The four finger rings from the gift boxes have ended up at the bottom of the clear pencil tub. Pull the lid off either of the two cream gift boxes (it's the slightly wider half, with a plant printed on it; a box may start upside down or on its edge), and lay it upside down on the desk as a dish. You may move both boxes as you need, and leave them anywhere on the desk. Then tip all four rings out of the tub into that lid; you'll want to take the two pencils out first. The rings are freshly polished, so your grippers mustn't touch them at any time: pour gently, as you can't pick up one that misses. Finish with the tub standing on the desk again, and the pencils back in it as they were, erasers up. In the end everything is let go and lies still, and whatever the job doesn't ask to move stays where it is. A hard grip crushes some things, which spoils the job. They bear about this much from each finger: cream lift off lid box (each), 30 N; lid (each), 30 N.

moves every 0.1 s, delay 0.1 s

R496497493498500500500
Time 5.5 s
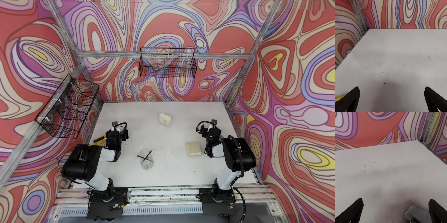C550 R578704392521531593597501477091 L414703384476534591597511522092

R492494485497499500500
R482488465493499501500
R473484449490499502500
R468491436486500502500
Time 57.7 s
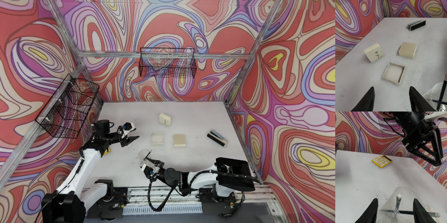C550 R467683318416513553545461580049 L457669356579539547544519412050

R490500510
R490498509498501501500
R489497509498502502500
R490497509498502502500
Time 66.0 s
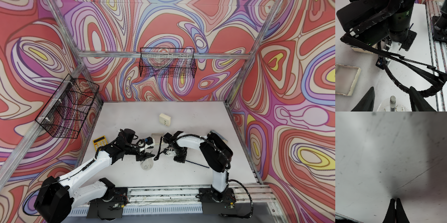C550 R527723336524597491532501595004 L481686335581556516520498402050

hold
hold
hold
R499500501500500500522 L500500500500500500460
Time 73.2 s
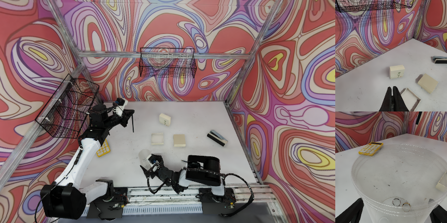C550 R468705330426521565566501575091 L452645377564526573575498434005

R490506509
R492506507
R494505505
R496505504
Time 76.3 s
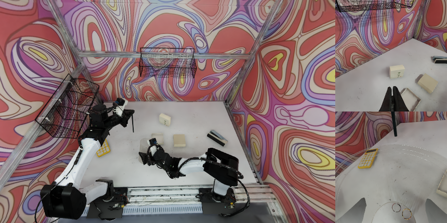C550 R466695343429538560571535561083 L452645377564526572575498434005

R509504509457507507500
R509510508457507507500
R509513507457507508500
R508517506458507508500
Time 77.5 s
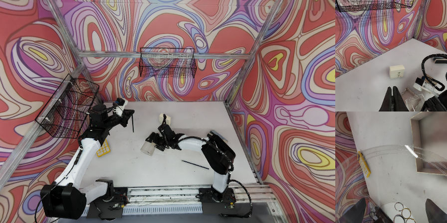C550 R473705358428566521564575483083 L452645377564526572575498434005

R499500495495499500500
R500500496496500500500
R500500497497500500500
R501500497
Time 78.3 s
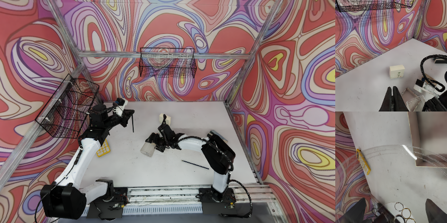C550 R472705356428567517564574479083 L452645377564526572575498434005

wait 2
R500499501499500501500
R500499502497500502500
R499500504492500504500
R499502505487500506500
R499506504483500507500
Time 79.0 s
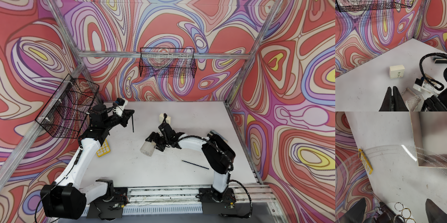C550 R472704358426565515561576476083 L452645377564526572575498434005

R500508502481499507500
R499506499482499507500
R498503498483499507500
R498501497486498506500
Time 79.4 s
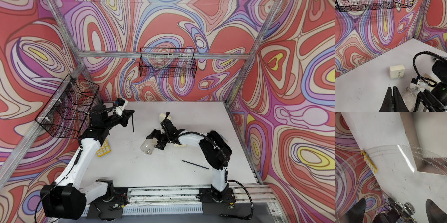C550 R472705360421561506555575463083 L452645377564526572575498434005

R498500497488498505500
R500500498489499504500
R501500497490499504500
R501501498490499503500
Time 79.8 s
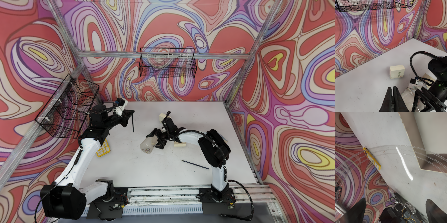C550 R472704361418557500551573455083 L452645377564526572575498434005

R501502498490499503500
R501501499490499503500
R501502498490499503500
R501502498490499503500
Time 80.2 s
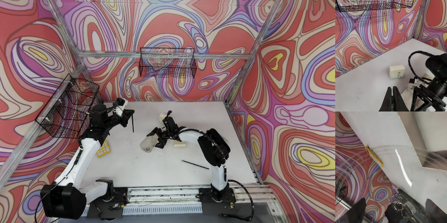C550 R472703362416554496548572449083 L452645377564526572575498434005

R501502498490499503500
R502501498490499503500
R502501498490498503500
R501501498490498503500
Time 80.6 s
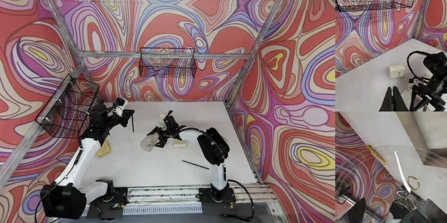C550 R473702362414551493546570445083 L452645377564526572575498434005

R501501498490498503500
R502502497490499503500
R502502497490499503500
R502502497490499503500
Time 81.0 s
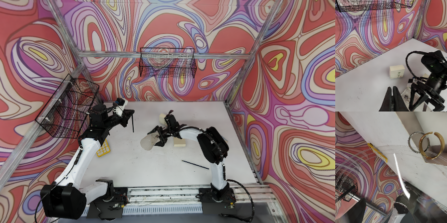C550 R473701363412547489544567440083 L452645377564526572575498434005

R501502498490499504500
R500501498492499503500
R500501499494499503500
R499500499497499502500
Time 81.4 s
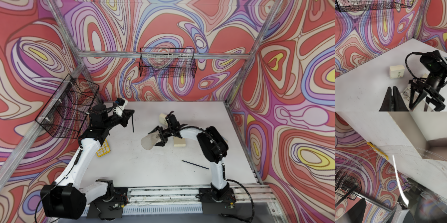C550 R473701363411544485542563434083 L452645377564526572575498434005

R499501499498499502500
R499503499
R500503499
R500504499
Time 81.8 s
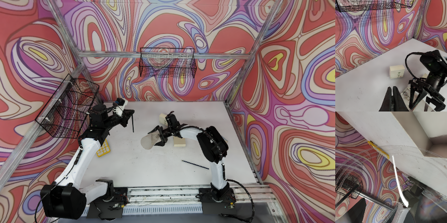C550 R473700363411543485541562433083 L452645377564526572575498434005

R500504499
R500503499
R501502499
hold
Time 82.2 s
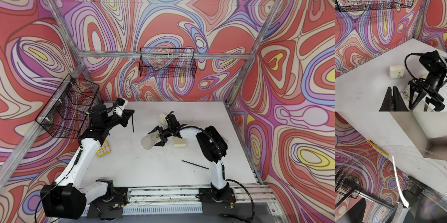C550 R473701363411542484541562433083 L452645377564526572575498434005

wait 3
R500501499
R500501499
R500501499
hold
hold
R500499497503500498500
R499497495507500496500
R497493491516499493500
R496488487525499490500
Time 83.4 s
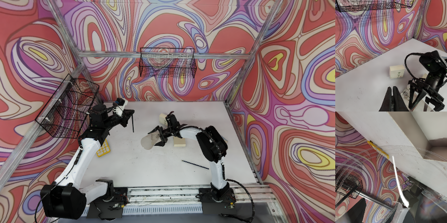C550 R473702363411543485542563434083 L452645377564526572575498434005

R495483483534498490500
R495481483539497490500
R498485487542497491500
R499490491543498491500
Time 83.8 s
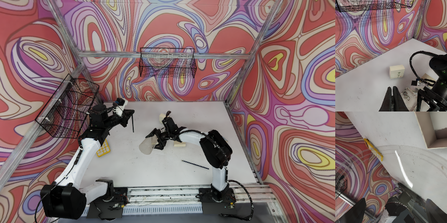C550 R471699356416554494551573455083 L452645377564526572575498434005

R498491493544498491500
R497488495545498493500
R495483497547497494500
R496480499547498495500
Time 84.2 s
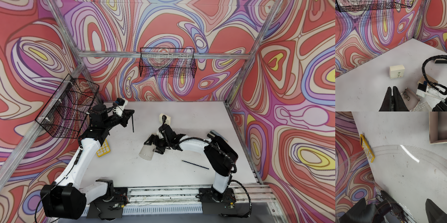C550 R471702349422562509561578485083 L452645377564526572575498434005

R495478500548498495500
R495476500548498496500
R495475500548498496500
R495474500547498497500
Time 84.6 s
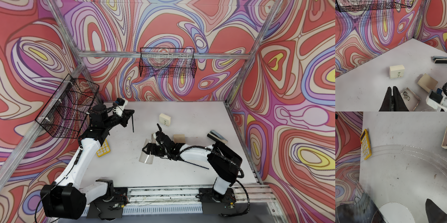C550 R469702343425561526566572520083 L452645377564526572575498434005

R494472500547499497500
R494470500547499498500
R494467499548499498500
R495466499547499499500
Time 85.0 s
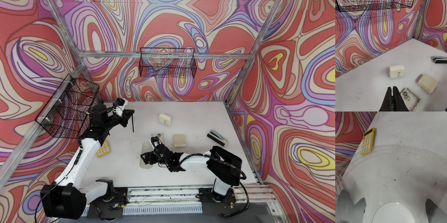C550 R468703337427553543568549555083 L452645377564526572575498434005

R495466498547500499500
R495469497546500499500
R496480498542501499500
R498490498538501499500
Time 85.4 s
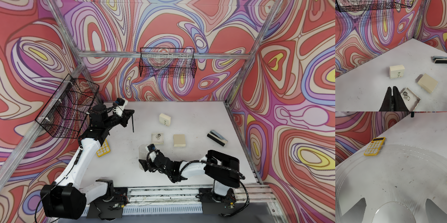C550 R465700333425536555564520574083 L452645377564526572575498434005

R499501502529503501500
R499506504521503503500
R499502505514504506500
R500500505509504507500
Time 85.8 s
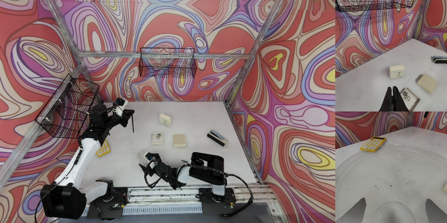C550 R465706332424526560563501578083 L452645377564526572575498434005

R503501503505504505500
R503502502504504503500
R504502501502503501500
R504502501502503500500
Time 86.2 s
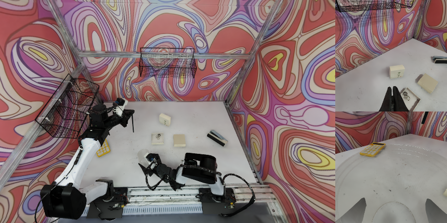C550 R464707333424520562563501577083 L452645377564526572575498434005

R504503500501503499500
R504503500501503499500
R504503500501503499500
R504503500501503499500
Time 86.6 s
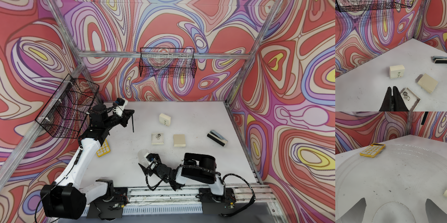C550 R464707333424519562564501577083 L452645377564526572575498434005

R504503500
R503503501
R503503501
R502503501
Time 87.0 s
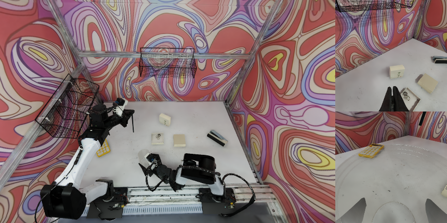C550 R465707333425518564565501576083 L452645377564526572575498434005

R502503501
R501503500
R501503500
R501503500
R501503500
R501503500
R501503500
R500502500
R500502500
R500502500
R500502500
R500502500499500499514
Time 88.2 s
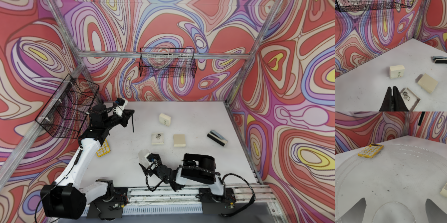C550 R465707333425518564565501576083 L452645377564526572575498434005

R500502500499500499508
R500501500500500499506
R498492501
R496488501501500505500
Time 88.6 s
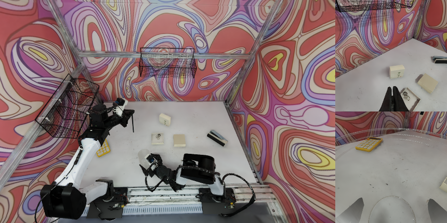C550 R466710333427523564565498576090 L452645377564526572575498434005

R496488501501500505500
R498485499501500505500
R500481497501500505500
R508473491500500504500
R516464484500499504500
R525460478500499503500
R530465475
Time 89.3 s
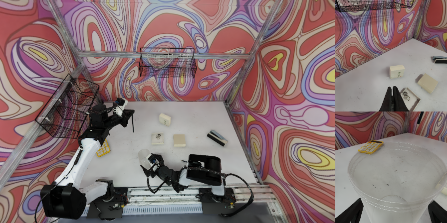C550 R469704330426521563565499576090 L452645377564526572575498434005

R536480479496500494500
R540492485492499487500
R544504494487498478500
R547517498484496471500
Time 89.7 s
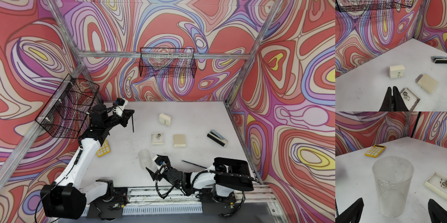C550 R479692323425523562563499577090 L452645377564526572575498434005

R550532499480494464500
R551537497478492461500
R550534493477491461500
R552530490477490462500
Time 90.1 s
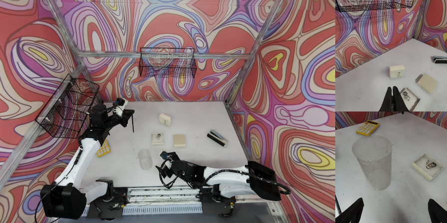C550 R495696326436555554561493579090 L452645377564526572575498434005

R551527490477489462500
R549523490476488463500
R542520494476488465500
R537519496476488465500
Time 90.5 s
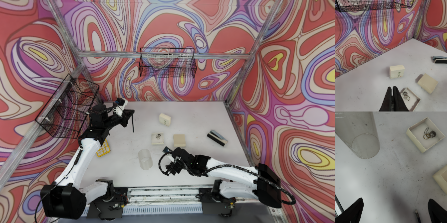C550 R508701329459583538554489584090 L452645377564526572575498434005

R533518498476488466460
R530513500477488467460
R530510502477489468464
R531508502477490468484
